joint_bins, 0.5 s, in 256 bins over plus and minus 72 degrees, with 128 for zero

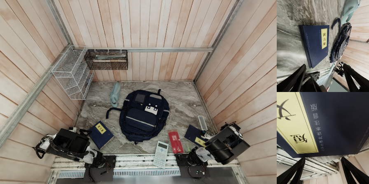R joints -60 79 37 -45 10 -106, 77 -494 14, -12 -11 -99, 72 -69 -1, 89. L joints 77 86 47 -83 40 45, 132 394 98, 52 -55 -65, 45 -47 76, 93. Camera -117 52 888, 63 -1 -78, -2 -100 0

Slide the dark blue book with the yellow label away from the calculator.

150 122 124 122 130 154 245 128 128 128 128 128 128 255
